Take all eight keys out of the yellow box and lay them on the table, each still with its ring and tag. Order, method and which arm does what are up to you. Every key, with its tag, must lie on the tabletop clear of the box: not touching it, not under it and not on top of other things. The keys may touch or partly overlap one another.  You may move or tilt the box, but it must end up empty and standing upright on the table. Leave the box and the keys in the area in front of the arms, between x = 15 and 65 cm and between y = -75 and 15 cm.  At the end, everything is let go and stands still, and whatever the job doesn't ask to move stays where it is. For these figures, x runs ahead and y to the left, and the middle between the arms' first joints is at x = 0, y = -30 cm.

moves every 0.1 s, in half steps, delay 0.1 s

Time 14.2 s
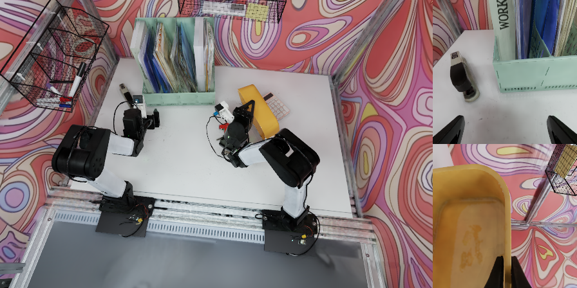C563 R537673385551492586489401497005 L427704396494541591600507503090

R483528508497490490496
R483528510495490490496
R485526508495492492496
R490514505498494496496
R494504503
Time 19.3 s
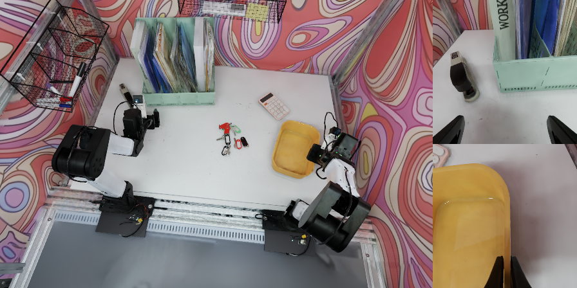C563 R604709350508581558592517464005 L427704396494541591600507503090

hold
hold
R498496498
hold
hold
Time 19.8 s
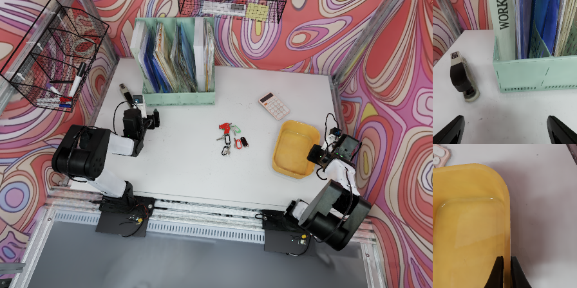C563 R604710350507581558592518464005 L427704396494541591600507503090

hold
hold
hold
hold
R500498498500500500540
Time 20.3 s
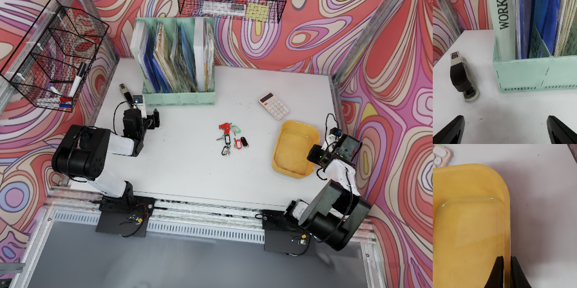C563 R604709350506581559592518465005 L427704396494541591600507503090

R500498498500500500540
R500500498498500500536
R500502496498500498510
R504486496496500498505
R508470495
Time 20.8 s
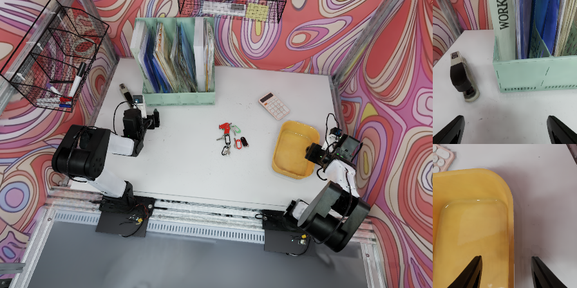C563 R603709350506580559592519465052 L427704396494541591600507503090

R514430497
R520396498
R512380497
R497382492
R481418488492498505500
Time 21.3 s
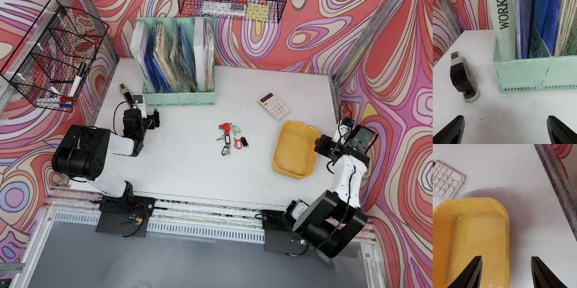C563 R607691352509578562592517465052 L427704396494541591600507503090

R471448489491500507500
R474482487489500507500
R483496490491502507500
R495498494494504503500
R500496498
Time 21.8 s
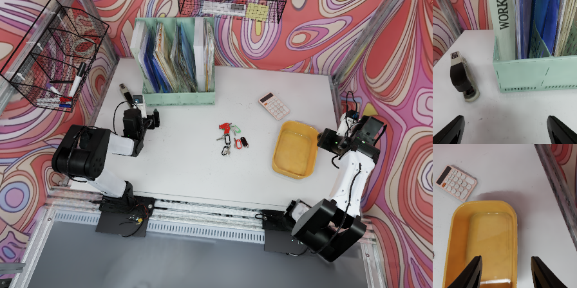C563 R604682350506580560592519466052 L427704396494541591600507503090

R502494502
R502492502
R504492504
R504494502
hold
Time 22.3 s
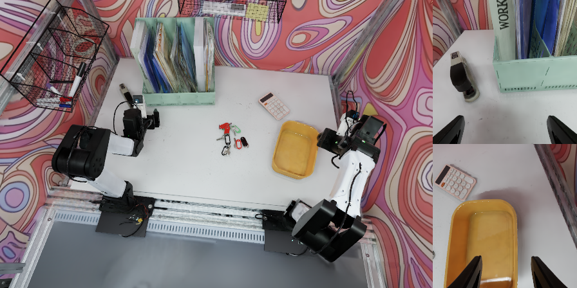C563 R604682350507581559592518465052 L427704396494541591600507503090

hold
hold
hold
hold
hold
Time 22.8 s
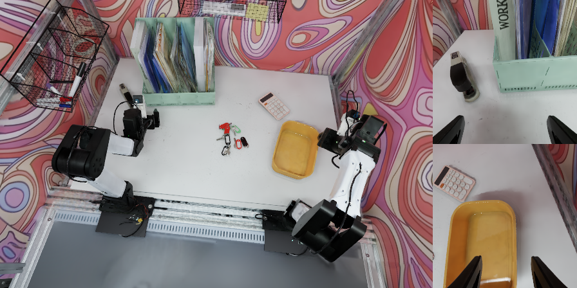C563 R604681350507581559592518464052 L427704396494541591600507503090

hold
hold
hold
hold
hold
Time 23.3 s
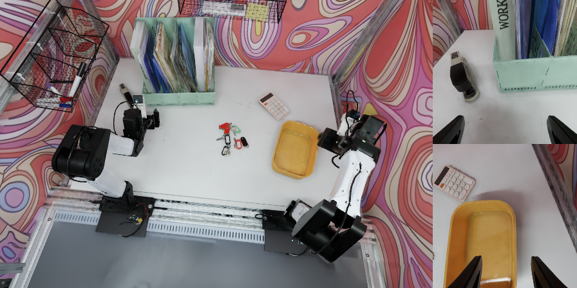C563 R604681350507581559592518464052 L427704396494541591600507503090

hold
hold
hold
hold
hold
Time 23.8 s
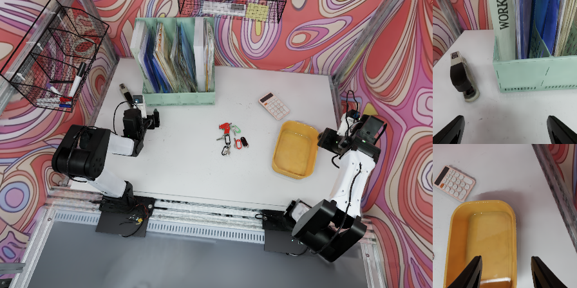C563 R604681350507581559592518464052 L427704396494541591600507503090

done
